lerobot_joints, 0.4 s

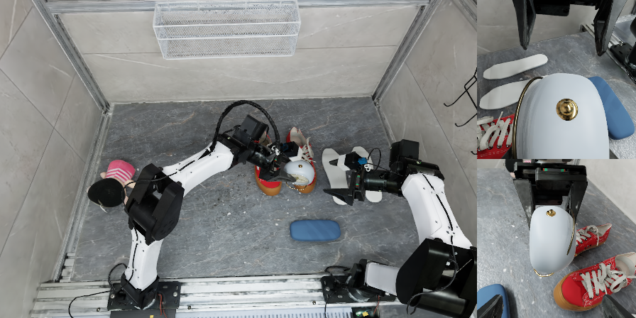R joints -17 74 53 -58 -62 -84, 264 -232 202, 36 82 -45, 93 -34 12, 84. L joints -41 119 93 -23 53 46, 301 -132 175, -21 -87 -44, -96 27 -7, 53. Camera -102 36 900, 53 -1 -85, -3 -100 -1
{"right_j1.pos": -17.4, "right_j2.pos": 73.6, "right_j3.pos": 53.4, "right_j4.pos": -57.6, "right_j5.pos": -62.4, "right_j6.pos": -84.4, "right_grip.pos": 90, "left_j1.pos": -40.7, "left_j2.pos": 118.6, "left_j3.pos": 92.8, "left_j4.pos": -22.5, "left_j5.pos": 53.2, "left_j6.pos": 46.3, "left_grip.pos": 57}

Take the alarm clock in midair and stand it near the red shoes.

{"right_j1.pos": -20.8, "right_j2.pos": 76.4, "right_j3.pos": 57.9, "right_j4.pos": -67.7, "right_j5.pos": -65.0, "right_j6.pos": -94.1, "right_grip.pos": 91, "left_j1.pos": -32.4, "left_j2.pos": 116.4, "left_j3.pos": 90.1, "left_j4.pos": -36.4, "left_j5.pos": 58.0, "left_j6.pos": 56.2, "left_grip.pos": 49}
